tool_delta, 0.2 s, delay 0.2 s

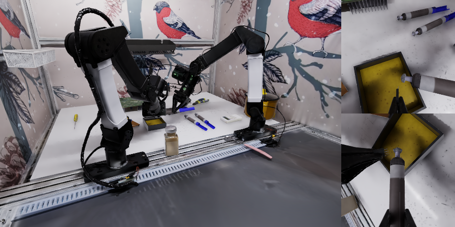R 21 305 816, -49 82 -30, 34 50 80, 18. L -69 323 796, 4 66 75, 100 -7 1, 3. Camera 390, 0 37 93, 100 0 0

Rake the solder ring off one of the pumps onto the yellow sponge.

R500508508497500499482 L508505501499503499497
